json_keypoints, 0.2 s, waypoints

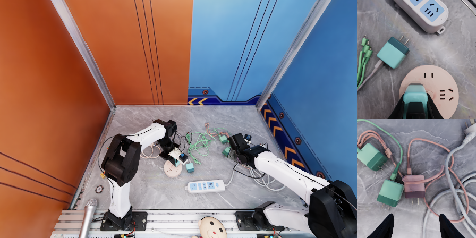R 284 -267 78, 44 -26 -86, -49 -87 1, 61. L 259 74 65, -34 -36 -87, -75 66 2, 25. Camera -57 57 793, 65 0 -76, 0 -100 0
{"right": {"points": [230.9, -235.6, 181.3, 303.6, -231.3, 77.6, 263.7, -302.0, 78.4]}, "left": {"points": [299.5, 117.1, 169.0, 241.6, 88.6, 65.3, 275.7, 58.8, 64.3]}}

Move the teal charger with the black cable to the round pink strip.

{"right": {"points": [230.9, -235.6, 181.6, 304.1, -230.6, 78.2, 264.2, -302.2, 79.0]}, "left": {"points": [296.3, 117.3, 143.3, 244.6, 90.4, 37.9, 259.3, 77.1, 36.0]}}
